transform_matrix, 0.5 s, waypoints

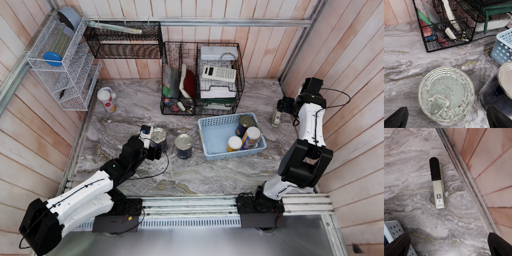R 363 -470 198, 50 -25 -83, -43 -90 1, 86. L 253 157 140, 82 -33 -46, -37 -93 0, 86. Camera -189 0 948, 53 -2 -85, -2 -100 1
right matrix: 0.754 -0.432 0.496 0.363 -0.354 -0.902 -0.248 -0.470 0.554 0.011 -0.832 0.198; gripper: 0.086
left matrix: 0.428 -0.369 0.825 0.253 -0.172 -0.929 -0.327 0.157 0.887 -0.002 -0.461 0.140; gripper: 0.086

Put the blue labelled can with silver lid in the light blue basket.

right matrix: 0.755 -0.427 0.498 0.363 -0.353 -0.904 -0.240 -0.470 0.553 0.005 -0.833 0.198; gripper: 0.087
left matrix: 0.431 -0.372 0.822 0.270 -0.170 -0.928 -0.331 0.150 0.886 0.003 -0.463 0.129; gripper: 0.087
